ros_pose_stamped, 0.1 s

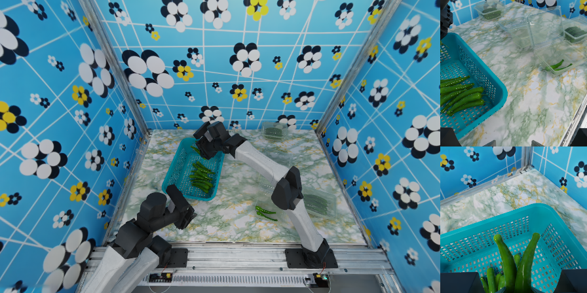R 416 147 173, 40 68 -61, 86 -51 -1, 26. L 132 180 175, 55 -66 -51, -77 -64 0, 44. Camera -123 60 875, 64 1 -77, 0 -100 -1
right_pose: {position: {x: 0.4157, y: 0.1471, z: 0.1731}, orientation: {x: -0.782, y: -0.442, z: -0.380, w: 0.221}}
right_gripper: {position: 0.0261}
left_pose: {position: {x: 0.1323, y: 0.1802, z: 0.1753}, orientation: {x: 0.789, y: -0.368, z: 0.447, w: 0.208}}
left_gripper: {position: 0.0440}

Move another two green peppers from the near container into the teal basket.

right_pose: {position: {x: 0.4288, y: 0.1617, z: 0.1154}, orientation: {x: -0.800, y: -0.439, z: -0.359, w: 0.197}}
right_gripper: {position: 0.0210}
left_pose: {position: {x: 0.1321, y: 0.1802, z: 0.1752}, orientation: {x: 0.789, y: -0.369, z: 0.446, w: 0.208}}
left_gripper: {position: 0.0437}
